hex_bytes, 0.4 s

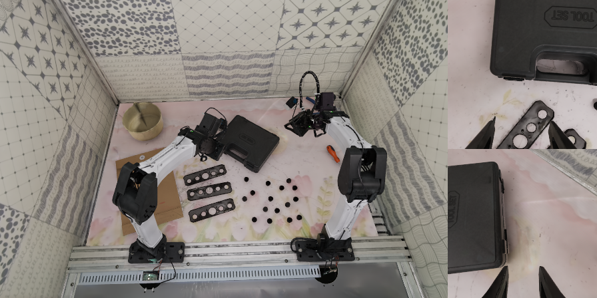R 257 845 617, -51 73 46, 68 1 73, 32. L -54 857 506, 22 89 39, 85 2 -53, 55. Camera 977, -2 86 51, 100 2 0

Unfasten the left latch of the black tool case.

8067FF7FD7FB8077F7A7986A84082E7E180581B761
